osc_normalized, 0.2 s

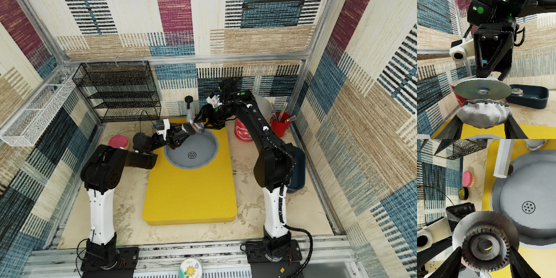R 436 -53 265, 20 73 -65, 11 -68 -73, 54. L 427 11 237, 20 -94 26, -95 -25 -16, 46. Camera -147 -75 853, 64 -1 -77, -4 -100 -2

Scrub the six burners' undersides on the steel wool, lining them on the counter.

[0.004, 0.002, -0.001, 0.000, 0.000, 0.000, 0.40, 0.000, 0.000, 0.000, 0.000, 0.000, 0.000, 0.12]
